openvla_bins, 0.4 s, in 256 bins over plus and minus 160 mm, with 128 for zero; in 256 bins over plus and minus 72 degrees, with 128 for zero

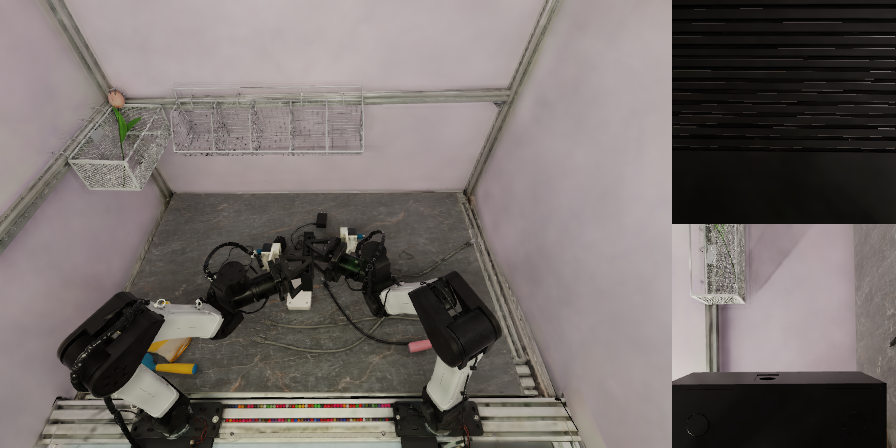R -64 73 834, -90 -31 30, 1 66 75, 66. L -72 114 798, 90 -32 28, 1 -65 -76, 66. Camera 878, -1 -64 -77

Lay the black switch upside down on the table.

128 128 127 129 128 128 69 128 129 128 127 128 128 255
